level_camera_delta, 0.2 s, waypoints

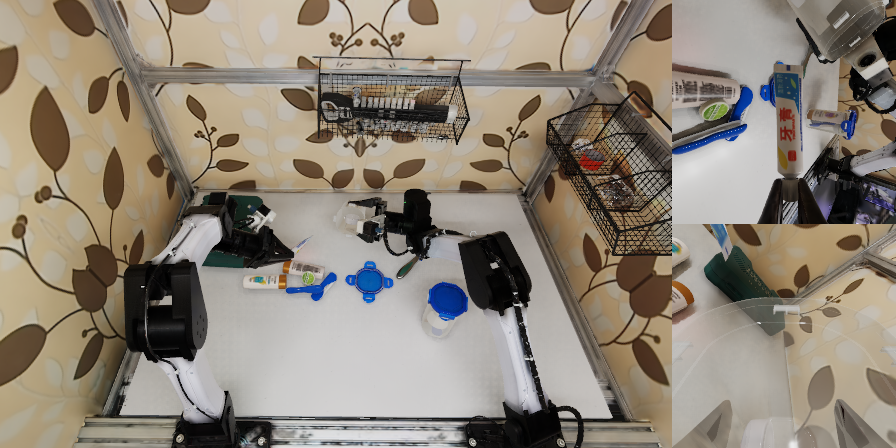R 45 756 657, -95 12 29, 8 -80 59, 71. L -116 716 498, 81 58 12, 58 -81 -7, 11. Camera 885, 0 77 64, 100 0 0

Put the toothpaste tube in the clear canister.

R500500500500500500490 L538448509476478474496
